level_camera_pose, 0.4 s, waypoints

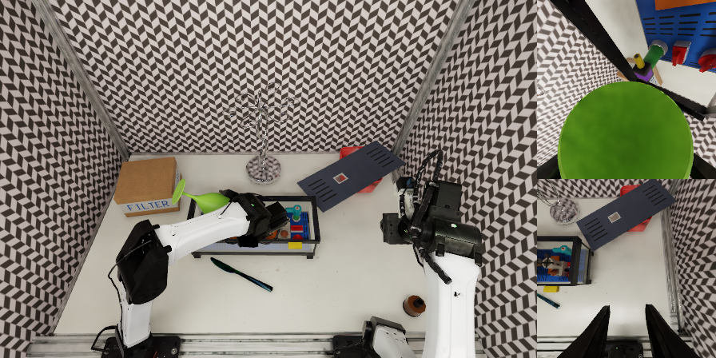R 306 620 355, 0 82 58, 100 0 0, 46. L -152 679 451, -61 39 69, -45 55 -70, 79. Camera 889, 0 78 63, 100 1 0
R577655339500582558600500500046 L462670363439539569455555430079

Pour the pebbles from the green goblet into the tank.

L461671363447549570463561430073
